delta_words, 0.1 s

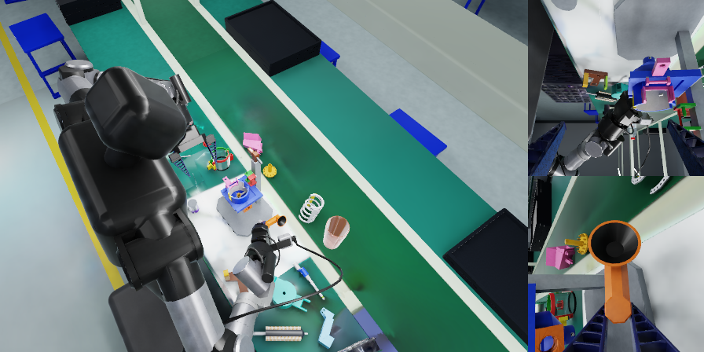R 4 1152 517, 17 51 84, 23 81 -54, 22. L -216 996 666, 38 73 -57, 82 2 57, 103. Camera 1228, 0 84 53, 100 0 0

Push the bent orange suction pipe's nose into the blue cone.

R right 1 down 5 near 2 tipaway 2 cw 1 tipleft 1 close 14 L right 0 open 1
